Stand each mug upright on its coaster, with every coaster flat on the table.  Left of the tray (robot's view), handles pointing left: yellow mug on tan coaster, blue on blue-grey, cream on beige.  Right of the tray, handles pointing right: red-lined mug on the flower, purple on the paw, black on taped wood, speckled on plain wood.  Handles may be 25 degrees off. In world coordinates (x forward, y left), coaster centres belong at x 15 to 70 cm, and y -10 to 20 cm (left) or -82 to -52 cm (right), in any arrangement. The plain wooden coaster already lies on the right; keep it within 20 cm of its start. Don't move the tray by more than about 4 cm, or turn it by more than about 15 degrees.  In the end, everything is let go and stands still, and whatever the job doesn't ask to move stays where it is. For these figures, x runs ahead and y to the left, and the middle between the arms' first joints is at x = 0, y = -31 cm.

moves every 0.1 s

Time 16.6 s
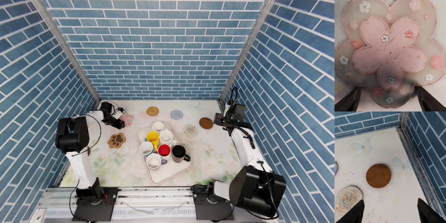C550 R586650363518568571597500475074 L405699381514594532591500459083

R504486504505502498500 L500504495
R503492502503501499500 L500504495
R502496502 L500504495
R501497501 L500504495
R500498501 L500504495
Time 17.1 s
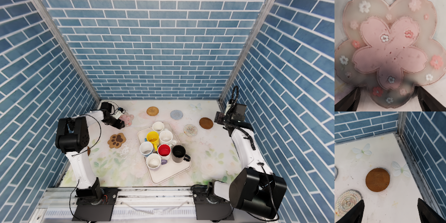C550 R587648364520566573597500474074 L405699381514594532591500459083

L500504495
L500504495
L500504495
L500504495
L500504495
L500504495
L500504495497500500495
L500504495497500500495
L500504495497500500492
L500504495497500500492
L500504495497500500492
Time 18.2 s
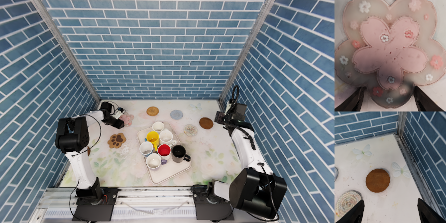C550 R587647364520565573597500474074 L405699381514594532591500459072

L500504495497500500492
L500504495497500500492
L500503495497500500492
L500500495497500500492
L501497494497500500495
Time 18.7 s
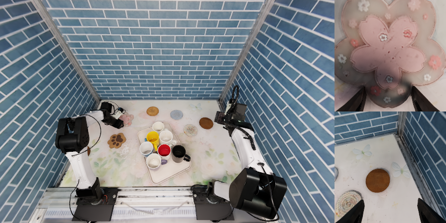C550 R587647364520565573597500474074 L405699381514594532591500459066

L500491494497500500495
L500486494497500500506
L500478496
L501470499
L501471501
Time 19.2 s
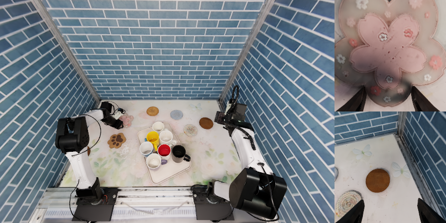C550 R587647364520565573597500474074 L405699377514596525591497459066

L500472506504500500500
L500474511507500500500
L500474513508500500500
L500474513508500500500
L500474513508500500500
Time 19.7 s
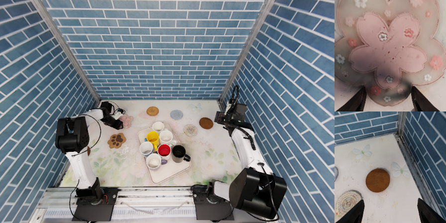C550 R587647364520565573597500474074 L405698376514596522591496459066

L500474514508500500500
L500476515508500500500
L500481514507500500500
L500490510505500500500
L500498505
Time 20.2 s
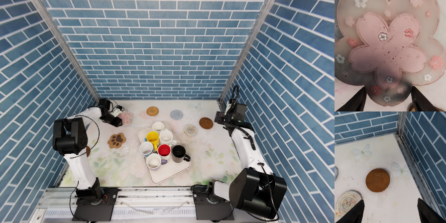C550 R587647364520566573597500474074 L405692379514595528591499459066

L501502503
L501502503
L501502502
L501502501
L501503500
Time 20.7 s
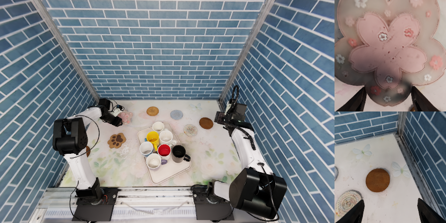C550 R587647364520566573597500474074 L405691380514595529591499459066

L501503499
L500503499
L500503498
L500503498
L500503498
L503495493497500499500
L507486488495500499500
L524470480495501499500
L540452476497502499500
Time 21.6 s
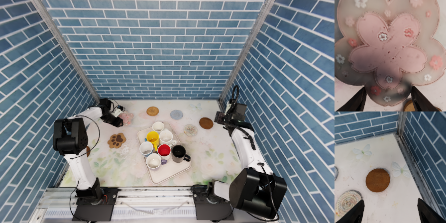C550 R587647364520566573597500474074 L409689376515596525591497458066

L557439474502504499500
L564436473504504499500
L566447471504505499500
L565460467502506500500
L566470466501508501500
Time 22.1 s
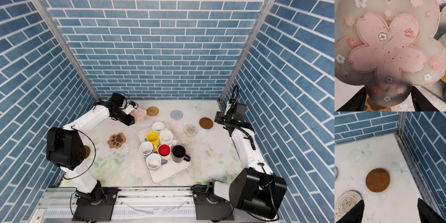C550 R587647364520566573597500474074 L439668367523593530584497446066

L567474465502509501500
L568475465503510500500
L568475467505511499500
L569475469506512498500
L571476470507513498500
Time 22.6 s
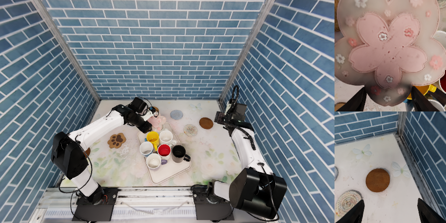C550 R587647364520566573597500474074 L472661351531591526570497428066

L572480469507514497500
L574485469506514497500
L574495469505515498500
L576502471504515499500
L576508471504514499500
